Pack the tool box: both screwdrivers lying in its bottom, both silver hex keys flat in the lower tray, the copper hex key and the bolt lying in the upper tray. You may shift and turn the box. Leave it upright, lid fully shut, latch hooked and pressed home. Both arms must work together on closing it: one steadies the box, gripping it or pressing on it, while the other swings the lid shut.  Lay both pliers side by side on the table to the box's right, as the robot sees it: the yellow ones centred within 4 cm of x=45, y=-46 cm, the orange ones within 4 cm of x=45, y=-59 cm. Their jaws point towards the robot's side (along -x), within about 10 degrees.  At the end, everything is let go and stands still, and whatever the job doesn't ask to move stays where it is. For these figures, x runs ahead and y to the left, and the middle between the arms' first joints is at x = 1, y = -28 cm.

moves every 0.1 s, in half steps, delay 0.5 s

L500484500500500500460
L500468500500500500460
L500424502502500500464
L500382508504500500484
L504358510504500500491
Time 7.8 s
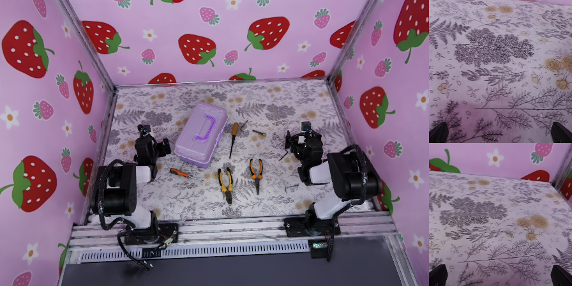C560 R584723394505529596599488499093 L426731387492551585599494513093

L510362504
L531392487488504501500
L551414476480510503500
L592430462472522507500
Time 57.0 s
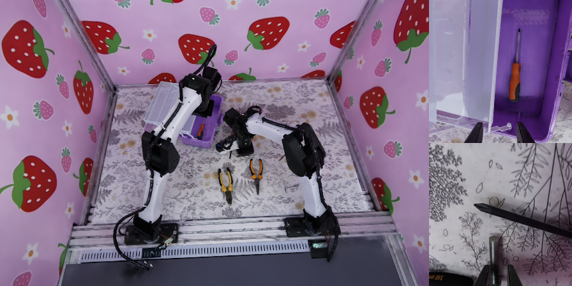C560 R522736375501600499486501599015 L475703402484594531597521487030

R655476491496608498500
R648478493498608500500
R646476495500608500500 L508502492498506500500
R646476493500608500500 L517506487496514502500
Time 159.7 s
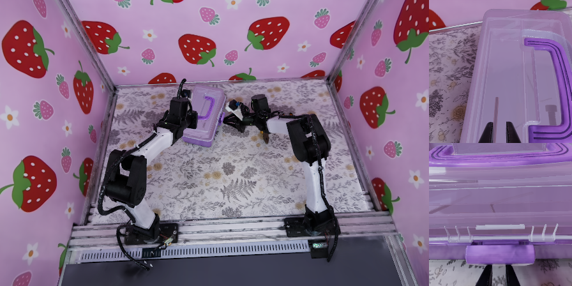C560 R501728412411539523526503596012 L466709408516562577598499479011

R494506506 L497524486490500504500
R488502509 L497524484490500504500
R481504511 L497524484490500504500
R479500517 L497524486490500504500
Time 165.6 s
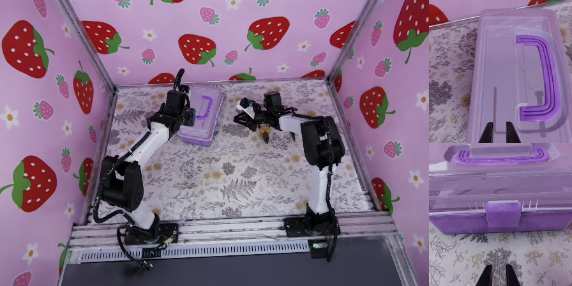C560 R514722408412542522526502597012 L465701404516567572598500478011

L500508500
L498510498
L498510496
L498510496
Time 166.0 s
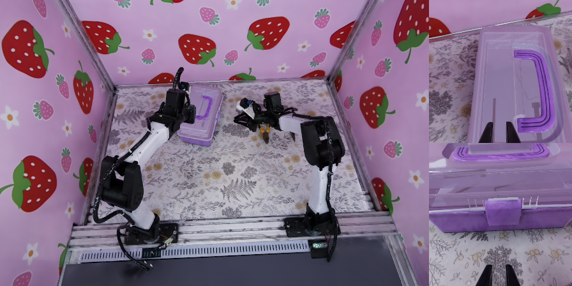C560 R514722408412542523526502597012 L466698407517563576598500478011

L498510496
L498510498
L498510498
L498510498
R500500500500500500540 L498510498496498500540
R500500500500500500540 L498510498496498502540
R500500500500500500529 L498510498496500502530
R500500500500500500508 L498510498496500502510
L498508498498500500505
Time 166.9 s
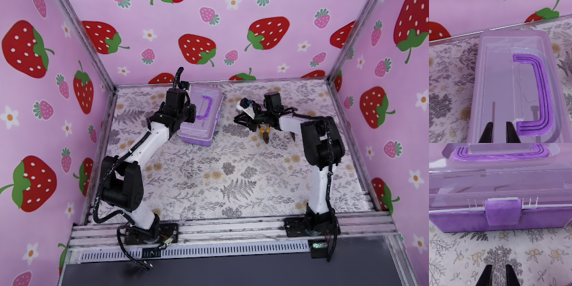C560 R514722408412542523526502597012 L466697407517562576598500478011

L498508498
L498506498
L498506500
hold
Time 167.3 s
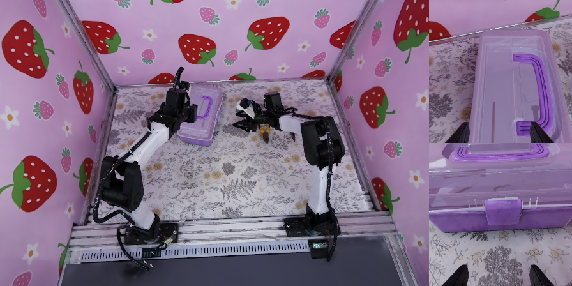C560 R514722408412542523526502597059 L466698407517563576598500478059

hold
hold
hold
hold
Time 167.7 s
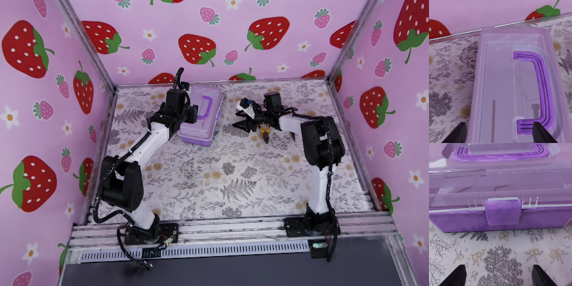C560 R514722408412542523526502597059 L466698407517563576598500478059

hold
hold
hold
hold
hold
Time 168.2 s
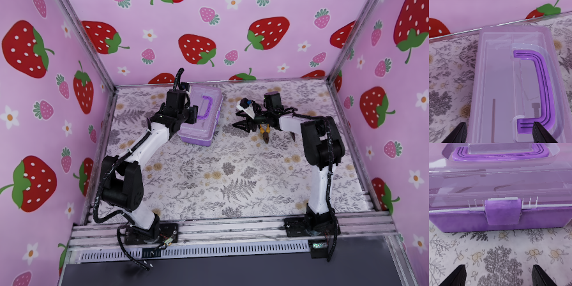C560 R514722408412542523526502597059 L466699406517563576598500478059

hold
hold
hold
hold
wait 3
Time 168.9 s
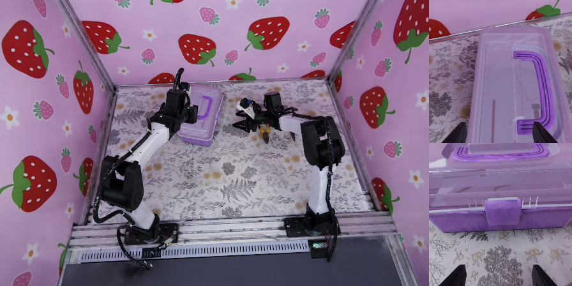C560 R514722408412542523526502597059 L466699407517563576598500478059

done
